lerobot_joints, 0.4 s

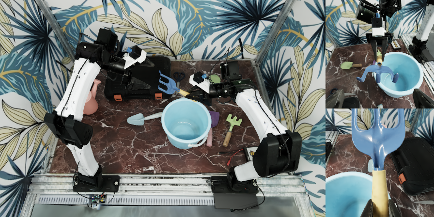R joints 11 84 73 -42 -57 -54, 315 -102 262, 15 88 -44, 99 -14 6, 20. L joints -16 107 123 -81 66 69, 325 57 376, -8 -92 -38, -99 12 -9, 93. Camera -141 -10 940, 50 2 -87, 1 -100 -2
{"right_j1.pos": 11.0, "right_j2.pos": 84.5, "right_j3.pos": 72.9, "right_j4.pos": -42.4, "right_j5.pos": -56.9, "right_j6.pos": -54.0, "right_grip.pos": 22, "left_j1.pos": -15.9, "left_j2.pos": 106.7, "left_j3.pos": 123.3, "left_j4.pos": -80.5, "left_j5.pos": 66.2, "left_j6.pos": 68.7, "left_grip.pos": 100}

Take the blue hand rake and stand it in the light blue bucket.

{"right_j1.pos": 10.6, "right_j2.pos": 83.5, "right_j3.pos": 75.4, "right_j4.pos": -43.4, "right_j5.pos": -59.1, "right_j6.pos": -54.8, "right_grip.pos": 0, "left_j1.pos": -15.9, "left_j2.pos": 106.7, "left_j3.pos": 123.3, "left_j4.pos": -80.5, "left_j5.pos": 66.2, "left_j6.pos": 68.7, "left_grip.pos": 100}
